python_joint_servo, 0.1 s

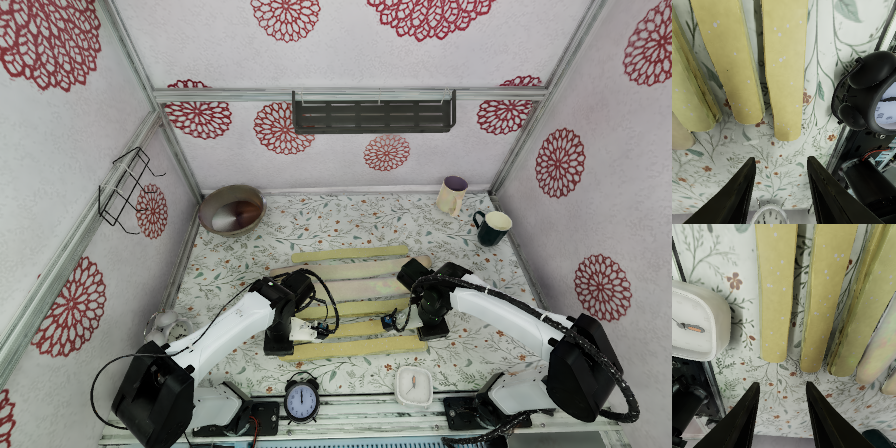R joints 37 83 58 -68 0 -60, 183 -165 86, 0 -2 -100, 99 13 -1, 49. L joints -35 76 50 -68 -2 53, 155 200 79, -3 6 -100, -100 -1 3, 49. Camera -119 70 892, 63 -2 -77, -3 -100 0
right.servo_j([0.642, 1.454, 1.014, -1.183, -0.002, -1.050])
right.gripper.move(0.049)
left.servo_j([-0.608, 1.330, 0.875, -1.181, -0.028, 0.927])
left.gripper.move(0.049)

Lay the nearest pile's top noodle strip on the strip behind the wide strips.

right.servo_j([0.673, 1.430, 0.886, -1.068, -0.019, -0.975])
right.gripper.move(0.050)
left.servo_j([-0.642, 1.307, 0.780, -1.070, 0.005, 0.859])
left.gripper.move(0.050)
